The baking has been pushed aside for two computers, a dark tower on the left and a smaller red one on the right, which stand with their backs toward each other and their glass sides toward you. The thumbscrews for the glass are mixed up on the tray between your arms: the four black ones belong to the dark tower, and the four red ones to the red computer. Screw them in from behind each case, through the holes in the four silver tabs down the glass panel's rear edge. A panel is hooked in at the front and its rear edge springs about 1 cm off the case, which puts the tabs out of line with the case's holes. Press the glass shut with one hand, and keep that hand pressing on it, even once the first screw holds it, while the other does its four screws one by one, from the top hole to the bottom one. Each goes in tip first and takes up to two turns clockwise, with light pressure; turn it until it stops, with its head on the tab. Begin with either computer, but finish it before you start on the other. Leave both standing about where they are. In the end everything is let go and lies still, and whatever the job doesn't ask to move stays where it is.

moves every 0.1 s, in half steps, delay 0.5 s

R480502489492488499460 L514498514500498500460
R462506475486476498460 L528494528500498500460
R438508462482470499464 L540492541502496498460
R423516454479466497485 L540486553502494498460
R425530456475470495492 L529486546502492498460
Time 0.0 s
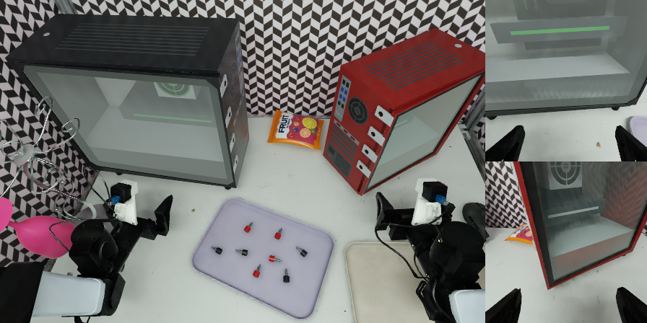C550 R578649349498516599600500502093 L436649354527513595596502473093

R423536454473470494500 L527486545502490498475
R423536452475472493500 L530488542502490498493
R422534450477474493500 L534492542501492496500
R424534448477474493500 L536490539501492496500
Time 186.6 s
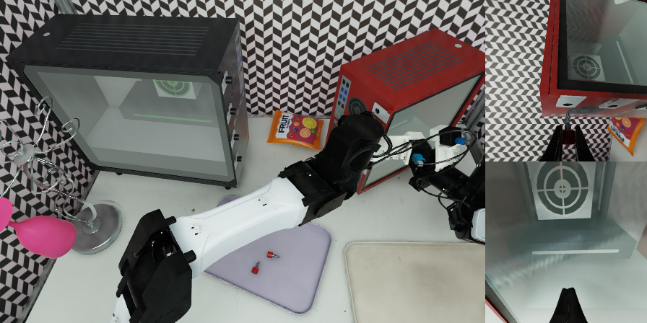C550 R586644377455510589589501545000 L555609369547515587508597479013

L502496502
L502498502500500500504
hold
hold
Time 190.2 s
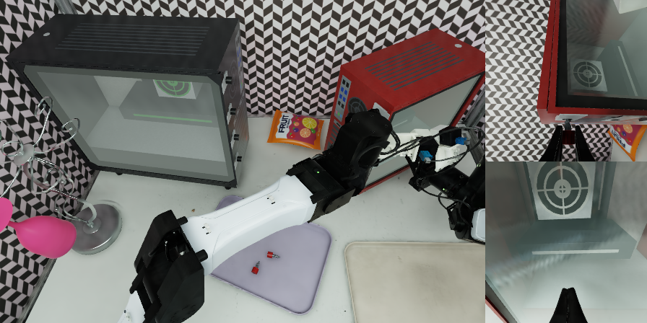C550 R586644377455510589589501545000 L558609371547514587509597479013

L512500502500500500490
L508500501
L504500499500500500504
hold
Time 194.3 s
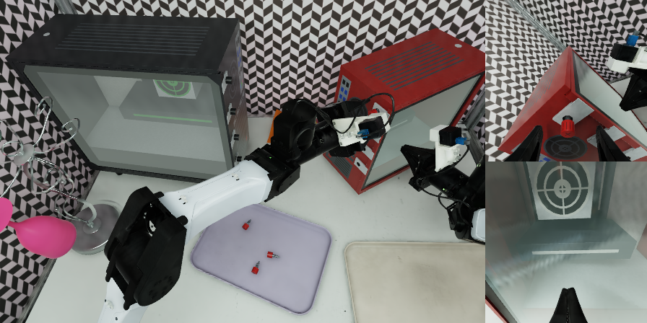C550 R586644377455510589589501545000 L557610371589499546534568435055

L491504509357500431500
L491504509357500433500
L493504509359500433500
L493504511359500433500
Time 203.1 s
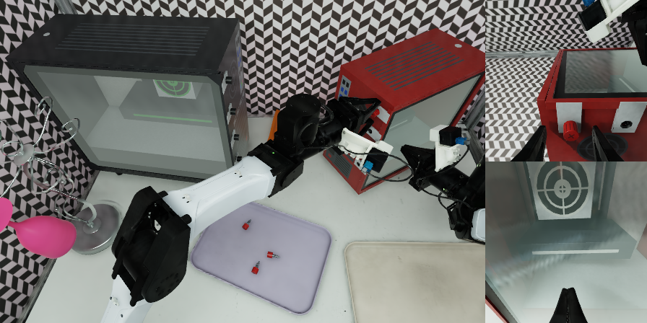C550 R586644377455510589589501545000 L559609372589501546503600492047

L501502496343504417500
L501502496343504417500
L501502496345504417500
L501502496345504417500
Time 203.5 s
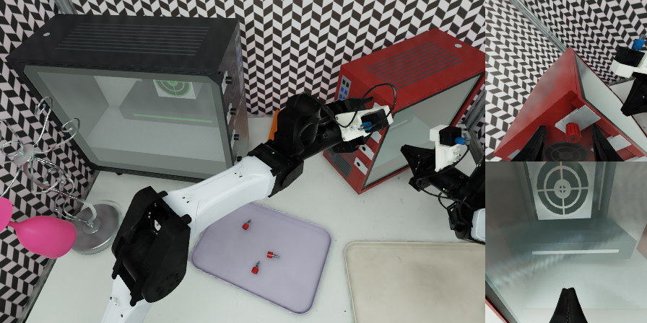C550 R586644377455510589589501545000 L559609373589500546536562431047

L501502496345504417500
L501502496345504417500
L501502496345504417500
L501502496345504417500
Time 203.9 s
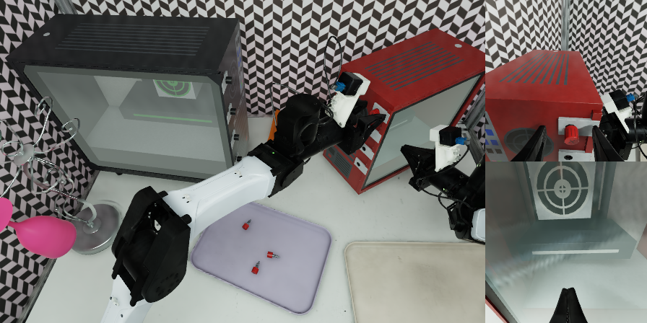C550 R586644377455510589589501545000 L559609373589500546546484413047

L501502496345504417490
L501502496345504417490
L501502496388504439495
L501502496430502461500
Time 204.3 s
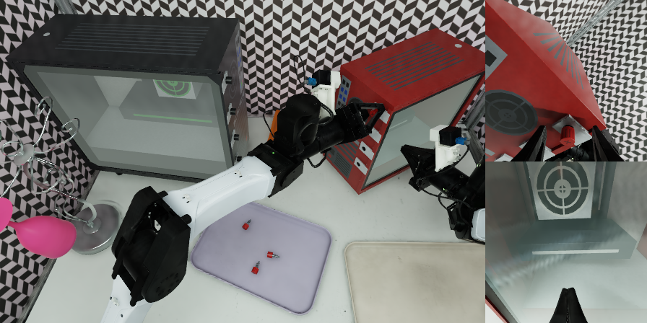C550 R586644377455510589589501545000 L559610372588500547526416451047

L501502496463502479500
L501502496480500489500
L501502496489500493500
L501502496493500495500
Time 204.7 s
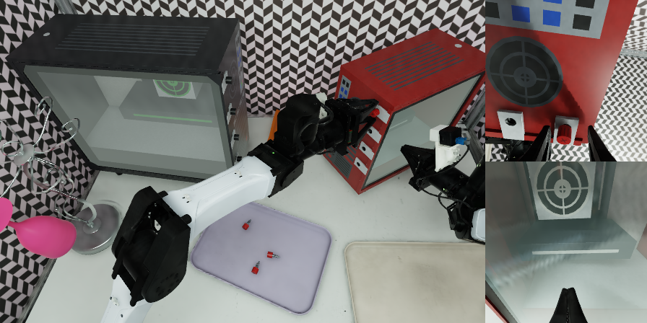C550 R586644377455510589589501545000 L559610372588500547490403520038

L501502496
L501502496
L501506496
L501506496
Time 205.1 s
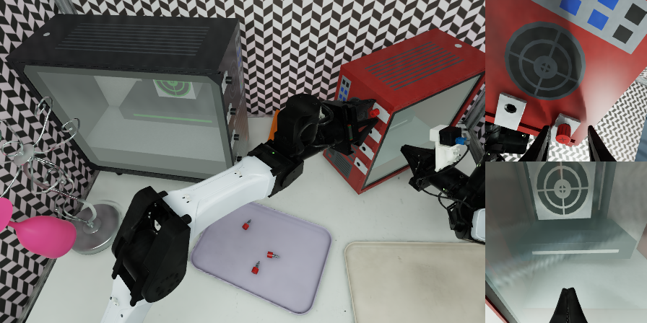C550 R586644377455510589589501545000 L559609372588500547479411540038

L500506498
hold
hold
hold
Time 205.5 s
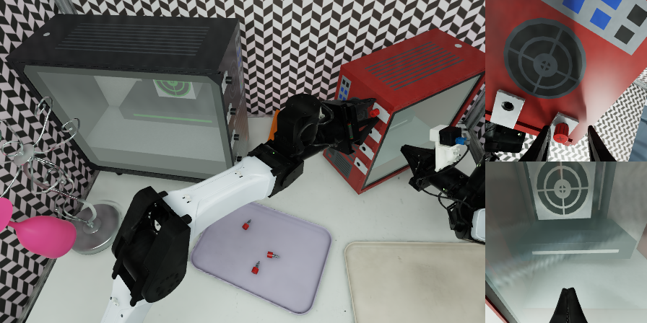C550 R586644377455510589589501545000 L559609372588499547477412542038

L498496500
L500496500502500502468
L500496502502500502468
L500496502502500502485
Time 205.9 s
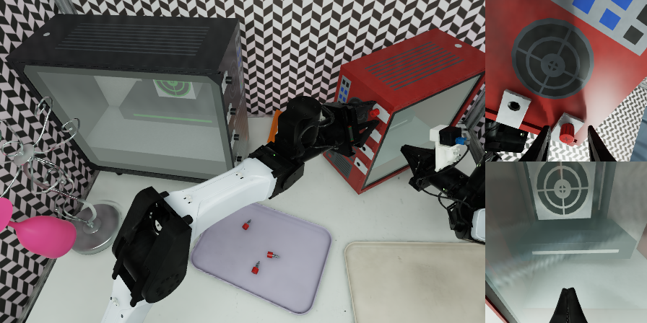C550 R586644377455510589589501545000 L560610371588500547477412542038

L502496502502500500494
L502496502542500522494
L500496502583498543494
L502496502616498560490
L500496502631496568490
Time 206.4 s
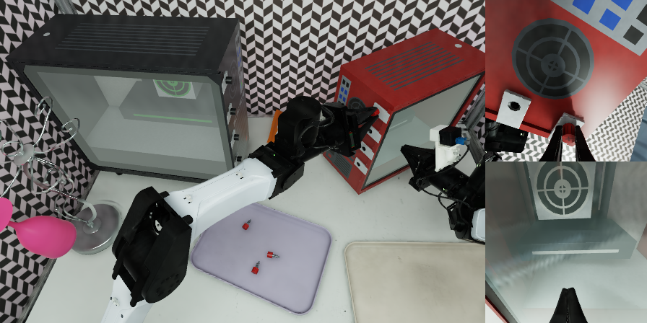C550 R586644377455510589589501545000 L560610371588500547477412542013

L500496502640496573490
L502496502644496577490
L502496502646496578490
L501496504648496578490
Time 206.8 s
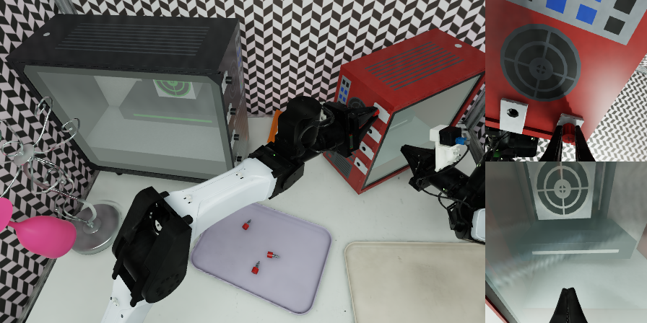C550 R586644377455510589589501545000 L560610372588500547488403522013

L501496504648496578490
L503496504651498580490
L503496504651498580490
L502496502649498580490
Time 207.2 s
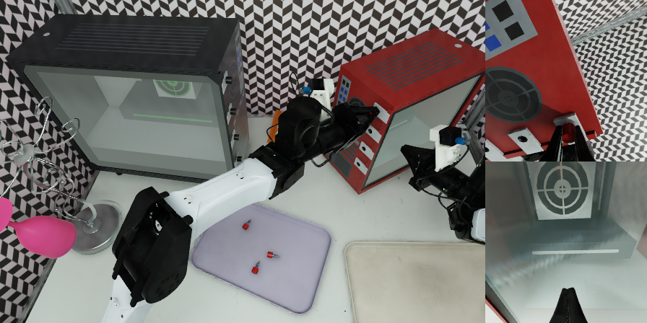C550 R586644377455510589589501545000 L559610372588499547521411459013

L502496502648498578490
L503496504648498578490
L501496504653498579490
L502498502659498585490
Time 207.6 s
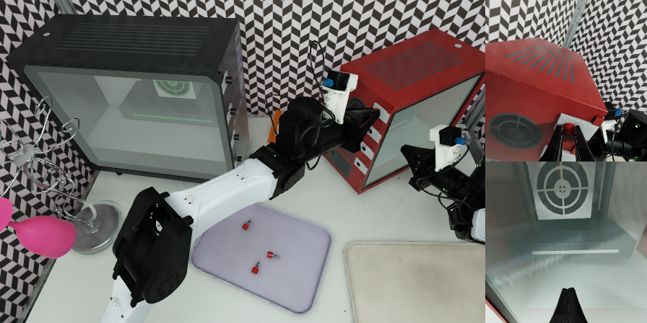C550 R586644377455510589589501545000 L559610372588499548545472416013

L502496502666496588490
L502496502672496591490
L502496502679496594490
L502496502683496597490
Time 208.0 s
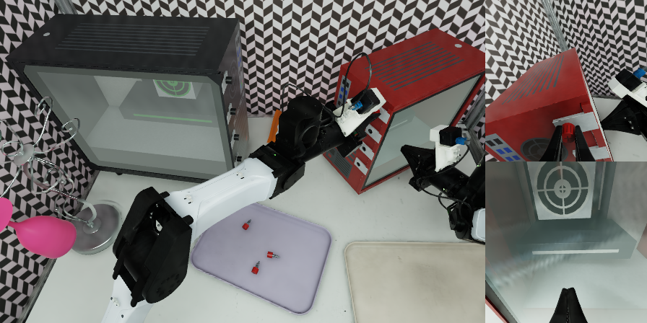C550 R586644376455510588589501546000 L559610372589500547542543420013

L502496502657496583490
L502496502635498570490
L502496500598498551523
L500496500565500533523
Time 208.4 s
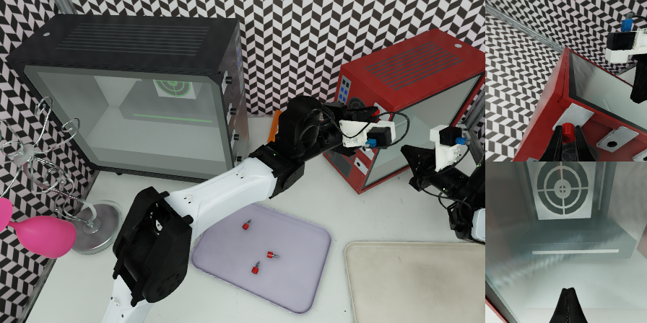C550 R586644376455510588589501546000 L559610372589500546519591463014

L500496500537500519517
L500496500518500510500
L500496500508500503500
hold
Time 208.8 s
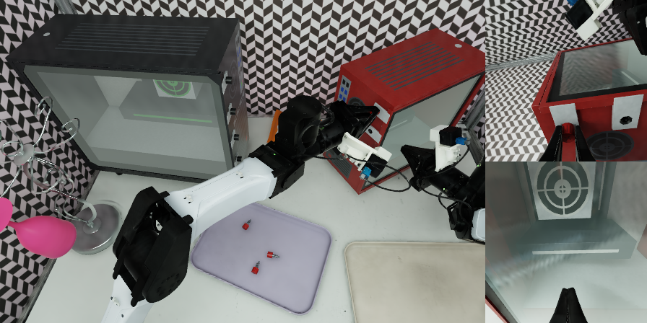C550 R586644376455510588589501546000 L559609372589501546489597520016

hold
hold
hold
hold
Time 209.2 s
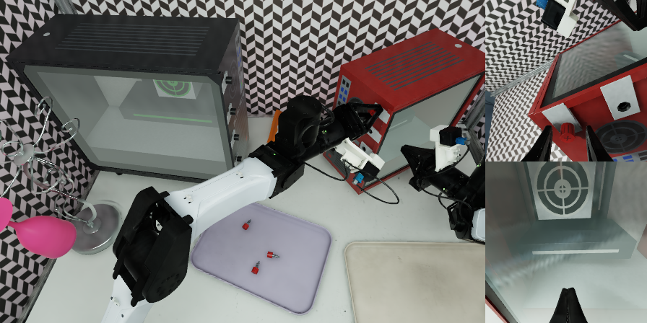C550 R586644376455510588589501546000 L560609372589501546478589541035

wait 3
L500498500456502476509
L500498500415502455509
L498498498382504438500
L498498498365504428500
L478500489383496444494
L459504480404488463494
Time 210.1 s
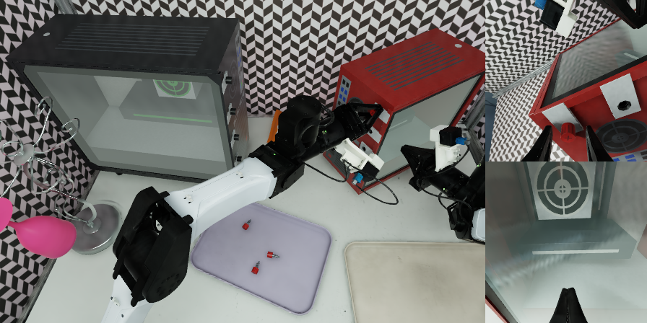C550 R586644376455510588589501546000 L560609372589500546478589541037

L435514469426484480500
L420502463441482486500
L427502466456484490500
L429516470460484491500
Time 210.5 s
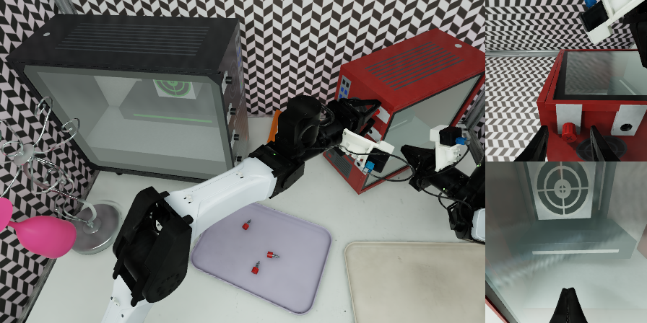C550 R586644376455510588589501546000 L559609372589500546504600492042

L428532474463482493500
L426540474465482495500
L426536474467480493500
L424526474468480490500
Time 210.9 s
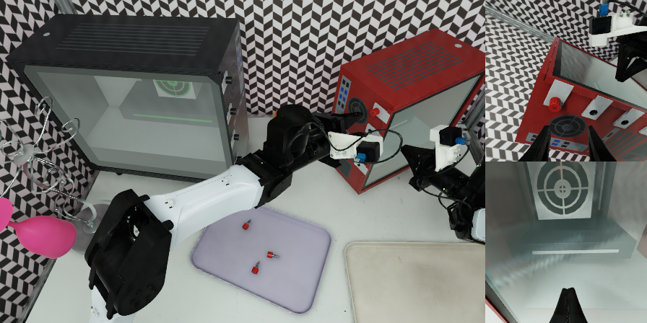C550 R586644376455510588589501546000 L551614368586509550516588456038

L424520478472480488500
L422522479472478488500
L422526479470478488500
L424530478472478488500
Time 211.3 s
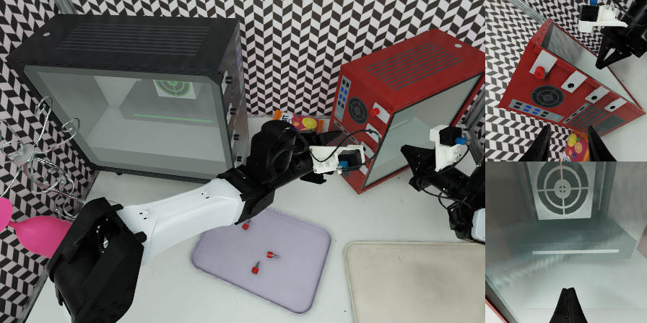C550 R586644376455510588589501546000 L541621362582519554521578441038

L424530478472478488500
L424534478472476488500
L426534478472476488500
L426534478472476488500
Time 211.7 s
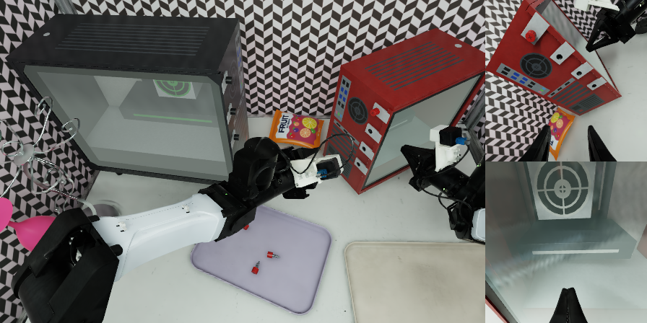C550 R586644376455510588589501546000 L531628358577526558529567431038

L424536476472476488500
L426536478474476488500
L428540478474474488500
L428544478474474488500
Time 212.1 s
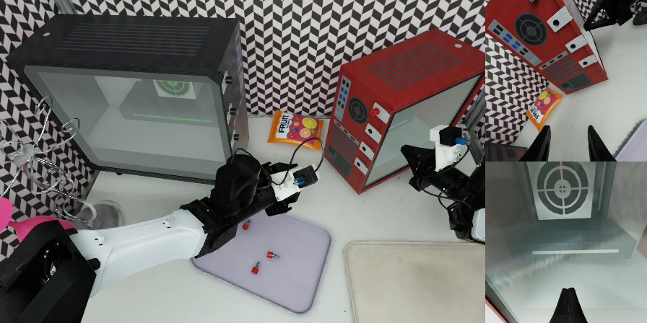C550 R586644376455510588589501546000 L520636353572533561538554425038

L430544478474474488500
L428546478474474488500
L428546480476474487500
L432544479478474487500
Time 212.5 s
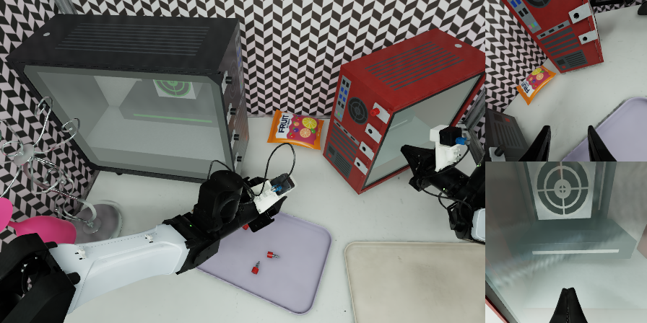C550 R586644376455510588589501546000 L509644349566540563549541423038

L439548482476474487500
L450544487478474487500
L456540490480474489500
L467530493485480492500
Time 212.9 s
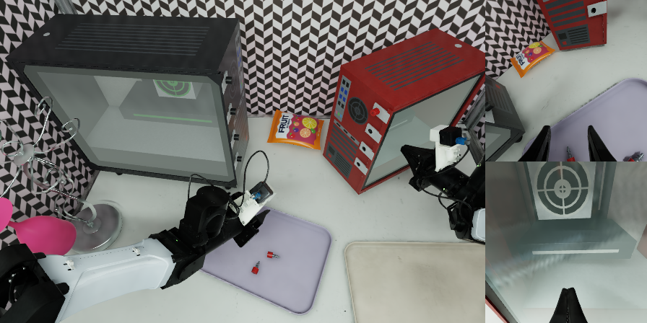C550 R586644376455510588589501546000 L499653345561547564560527424038

L475532497485480492500
L482534503483480492500
L484540502483480494500
L484542500483482496500
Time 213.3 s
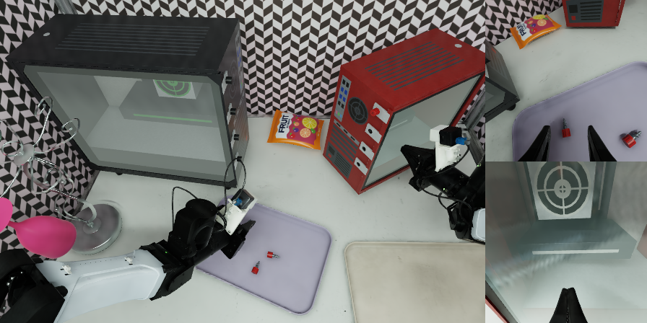C550 R586644376455510588589501546000 L491661342555552565570514430038

L486534502486484498500
L490524501490488499500
L494522503494492501500
L497522505
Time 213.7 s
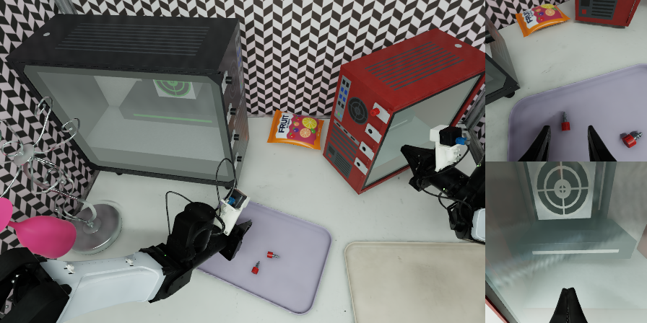C550 R586644376455510588589501546000 L489664342552554566576505436038

R500500500 L497524508
L497516508
L499508506
L499500504
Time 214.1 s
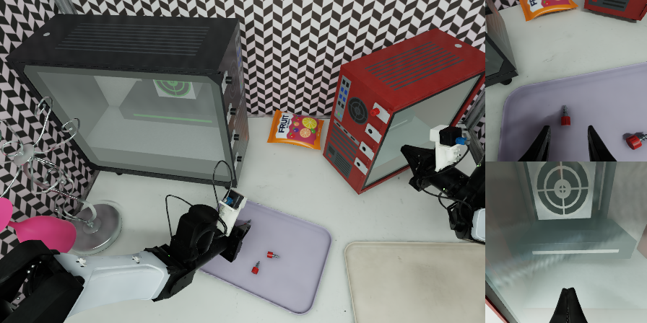C550 R586644376455510588589501546000 L487668343549557566581500441038

L499500504
L497502505
L497502505
L497502505
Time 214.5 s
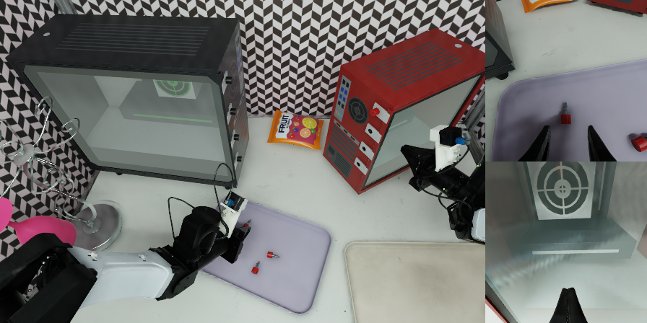C550 R586644376455510588589501546000 L487671343548558566581499442038

L498502502
hold
hold
hold
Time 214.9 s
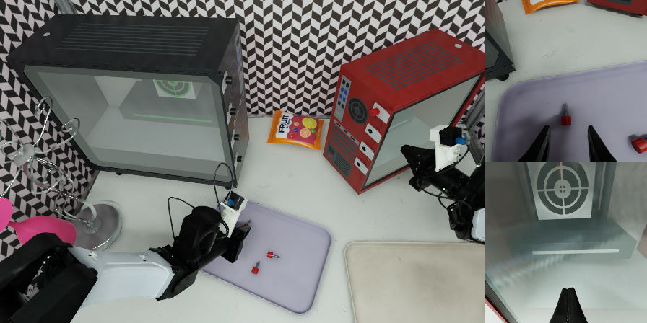C550 R586644376455510588589501546000 L488671343548558566581499442038

R498500502 L503510508
L506520513
L508528517500498500500
L506526517
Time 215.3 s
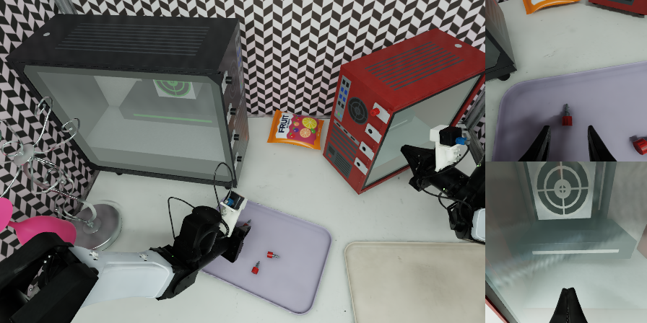C550 R586644376455510588589501546000 L487671343547558566582499442038

L504514516
L504506514
L501506510
L503510508
L501514506502498500500
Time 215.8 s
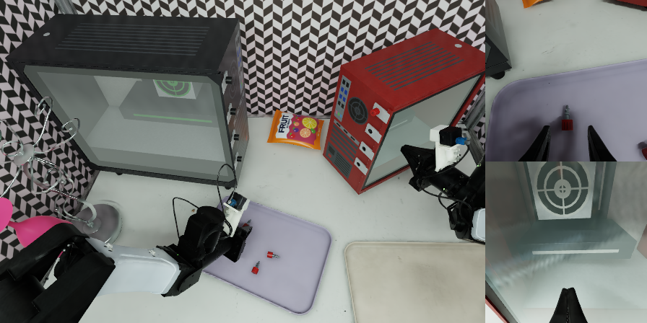C550 R586644376455510588589501546000 L488675345546559566582500443038

L501514504
R500500500 L501510504
L500504502
hold
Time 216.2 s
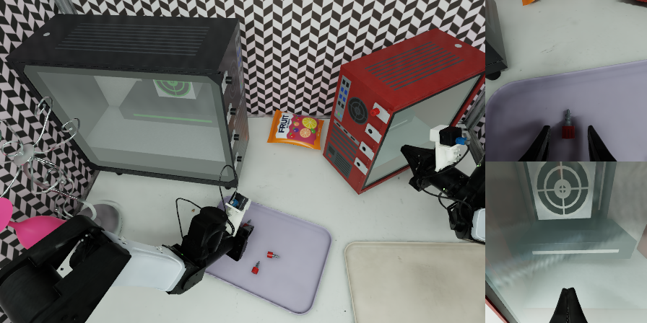C550 R586644376455510588589501546000 L489677346546559566582500443038

hold
hold
hold
hold
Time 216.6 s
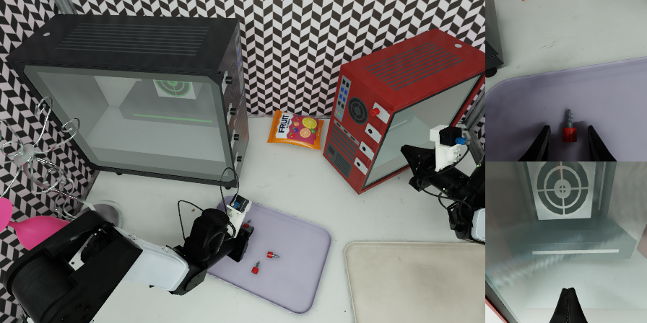C550 R586644376455510588589501546000 L489680347546559567583500444038

hold
L500504498498500500470
L500504498498500500470
L498504498498500500485
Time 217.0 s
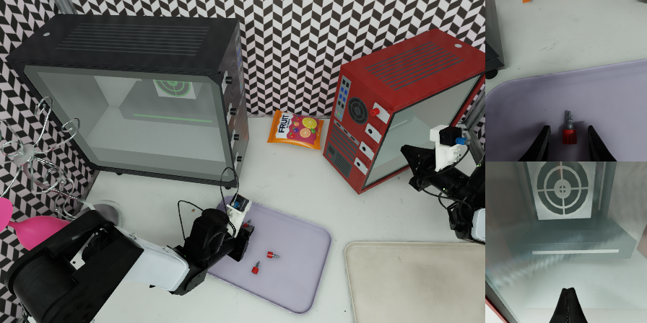C550 R586644376455510588589501546000 L489680347546558567583500444038

L500504498498500500495
hold
hold
L500502498498500500504
hold
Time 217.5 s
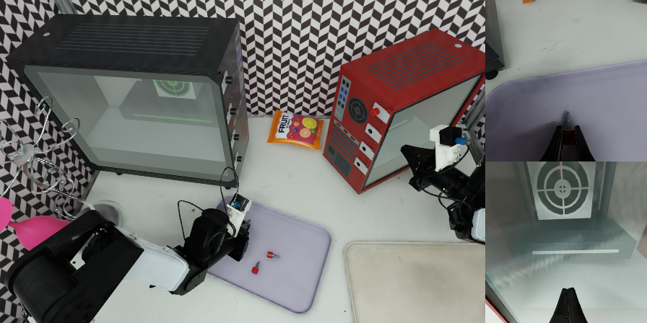C550 R586644376455510588589501546000 L489679347546558568583500444013

hold
hold
L498504498498500500490
hold
L498502498500500500504
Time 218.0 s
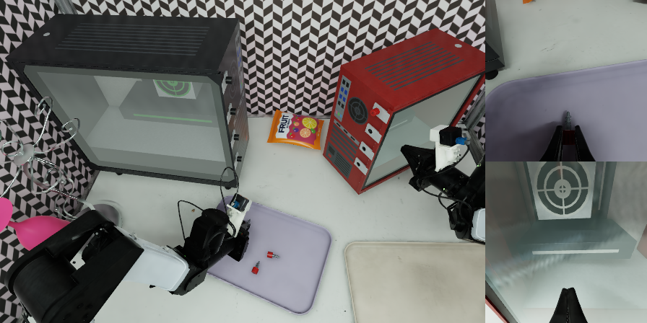C550 R586644376455510588589501546000 L489679347546558568583500444013

hold
hold
L498502498500500500490
hold
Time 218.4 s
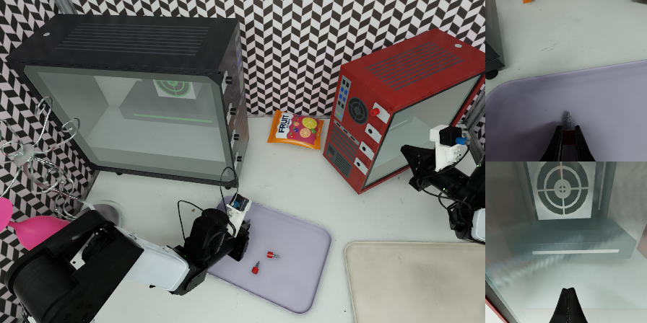C550 R586644376455510588589501546000 L489679347546558568583500444013

L498502498500500500504
hold
R500500502 L495482497
R498500502 L495464493500500500490
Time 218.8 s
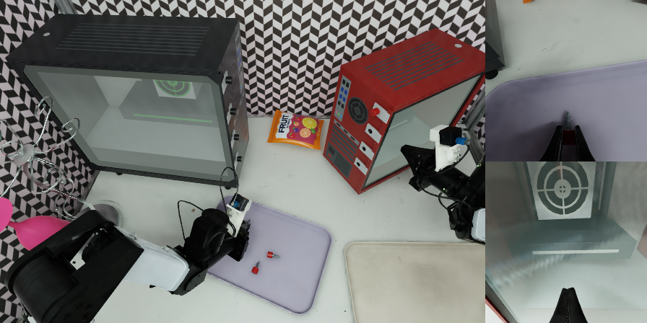C550 R586644376455510588589501546000 L489679347546558568583500444013

L503436494507506507490
L516408498516512512504
L522408501520514511500
L542410512524516515500
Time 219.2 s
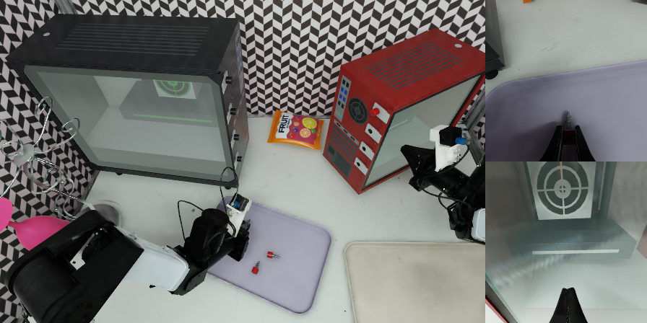C550 R586644376455510588589501546000 L489679347546558568583500444013

L557414516525516517490
L566410521527518516490
L551418517524514513504
L549420519524512513500
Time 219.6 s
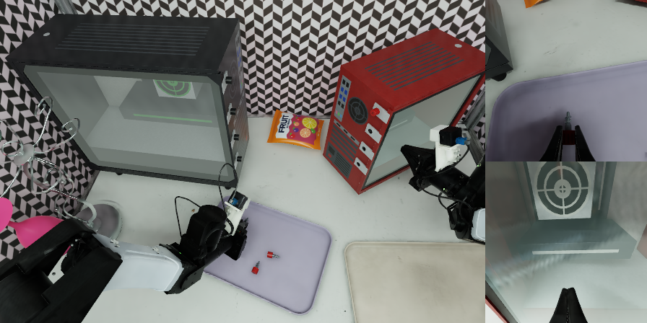C550 R586644377455510588589501546000 L488674346545559567582503443013

L555418518524512515500
L570406524528514514490
L559420520524512511490
L555434518522512513504
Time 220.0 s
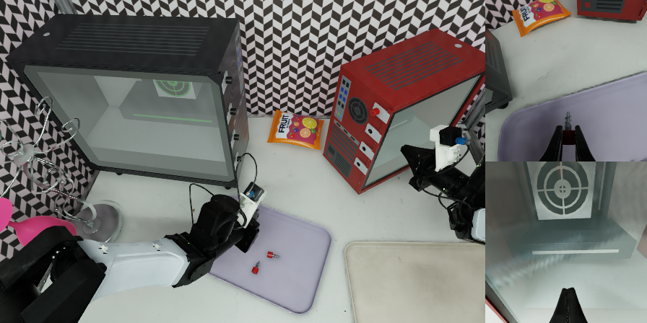C550 R586644377455510588589501546000 L496665348547556568576513437013

L555448517519512520500
L570440520523514521490
L559440516520512515490
L557438516522510515504
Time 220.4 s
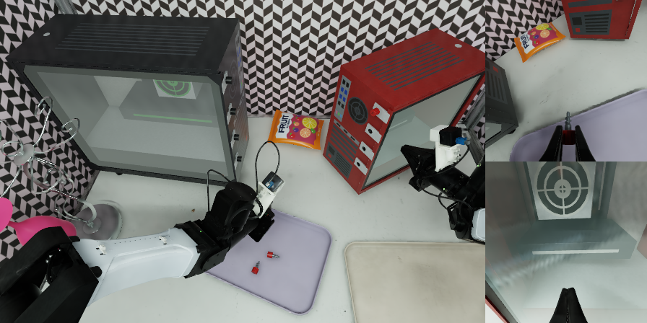C550 R586644377455510588589501546000 L505654351548552571571524434013

L559438518521510517500
L572432522523512519490
L559440514520510513490
L556440512522510515504
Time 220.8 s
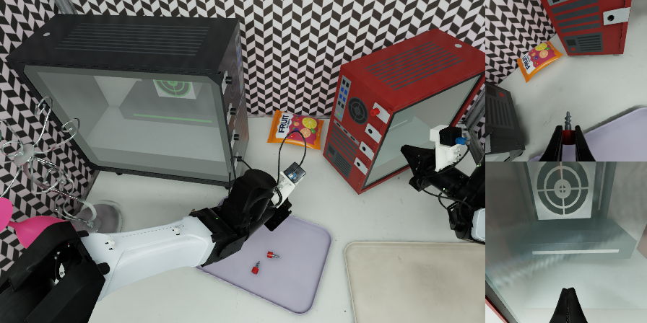C550 R586644377455510588589501546000 L514648354549550572565534432013

L559442514523510517500
L574432522525512519490
L559440514520510515490
L556440512523512517504
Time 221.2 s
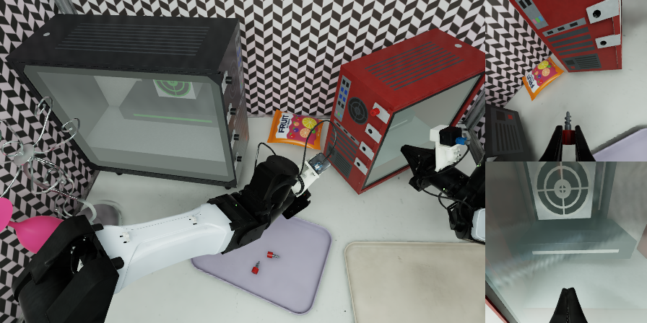C550 R586644377455510588589501546000 L523641358549547573559544432013

L559444514523512521500
L563446517525512519490
L562452513527512520490
L552462511525512521504
